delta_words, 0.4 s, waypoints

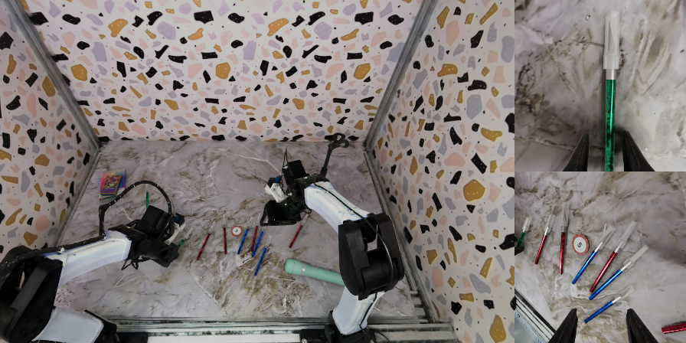R 47 782 452, -51 86 5, 83 47 30, 44. L -264 863 384, 15 94 29, 88 0 -47, 30. Camera 877, 1 76 64, 100 -1 0

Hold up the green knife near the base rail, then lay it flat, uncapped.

R left 8 up 5 away 9 tipaway 1 tipleft 2 close 1 L down 2 near 2 tipnear 1 close 1
